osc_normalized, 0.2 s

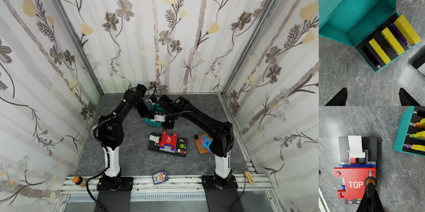R 288 6 189, 6 23 -97, 98 -21 1, 8. L 430 149 154, 21 -18 -96, -87 -48 -11, 78. Camera -130 52 908, 63 -1 -78, -2 -100 0

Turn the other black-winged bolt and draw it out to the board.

[0.002, 0.000, -0.002, 0.000, 0.000, 0.000, 1.00, 0.000, 0.000, 0.000, 0.000, 0.000, 0.000, -0.63]
